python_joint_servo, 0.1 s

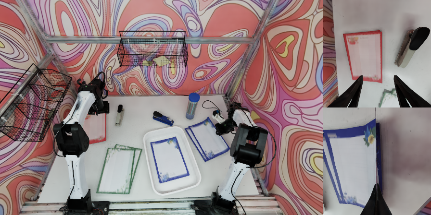R joints -19 117 88 -58 -14 -37, 387 -396 43, 13 21 -97, 33 -93 -15, 1. L joints -3 129 127 -76 -11 -11, 482 317 131, 20 18 -96, 18 -97 -14, 66. Camera -99 -41 883, 64 -1 -77, -1 -100 0
right.servo_j([-0.333, 2.048, 1.532, -1.008, -0.238, -0.649])
right.gripper.move(0.001)
left.servo_j([-0.052, 2.260, 2.214, -1.332, -0.189, -0.187])
left.gripper.move(0.066)

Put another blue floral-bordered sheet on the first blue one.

right.servo_j([-0.332, 2.075, 1.516, -0.990, -0.217, -0.658])
right.gripper.move(0.000)
left.gripper.move(0.067)
